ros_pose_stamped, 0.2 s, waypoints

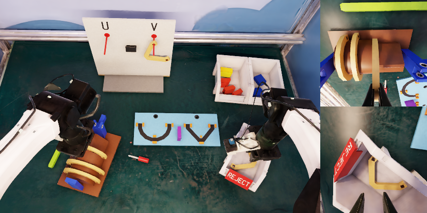R 250 -317 88, -14 10 -99, 99 10 -13, 25. L 268 190 126, 3 -1 -100, 95 -30 3, 8. Camera -2 -3 859, 48 -4 -88, -2 -100 3
right_pose: {position: {x: 0.2500, y: -0.3173, z: 0.0877}, orientation: {x: -0.671, y: -0.736, z: 0.011, w: 0.083}}
right_gripper: {position: 0.0254}
left_pose: {position: {x: 0.2684, y: 0.1901, z: 0.1258}, orientation: {x: 0.805, y: 0.593, z: 0.008, w: 0.015}}
left_gripper: {position: 0.0080}

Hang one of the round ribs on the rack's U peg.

right_pose: {position: {x: 0.2357, y: -0.3089, z: 0.1220}, orientation: {x: -0.736, y: -0.671, z: 0.017, w: 0.087}}
right_gripper: {position: 0.0264}
left_pose: {position: {x: 0.2702, y: 0.1726, z: 0.1636}, orientation: {x: 0.816, y: 0.571, z: 0.074, w: 0.044}}
left_gripper: {position: 0.0000}
